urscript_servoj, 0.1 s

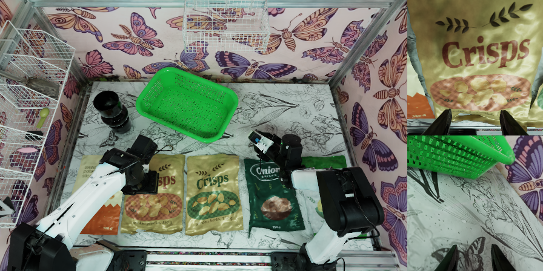R joints 9 109 39 42 -18 -46, 438 -188 56, 78 43 -45, 62 -59 52, 38. L joints -23 84 59 -65 0 -23, 220 212 102, 0 -2 -100, 1 -100 2, 53. Camera 19 14 897, 45 1 -89, 1 -100 0
servoj([0.1523, 1.8973, 0.6740, 0.7296, -0.3119, -0.7951]) # right
rq_move(151) # right
servoj([-0.3954, 1.4623, 1.0361, -1.1410, 0.0017, -0.4001]) # left
rq_move(112) # left

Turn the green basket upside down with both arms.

servoj([0.1724, 2.0320, 0.7339, 1.1008, -0.4724, -1.1867]) # right
rq_move(152) # right
rq_move(110) # left
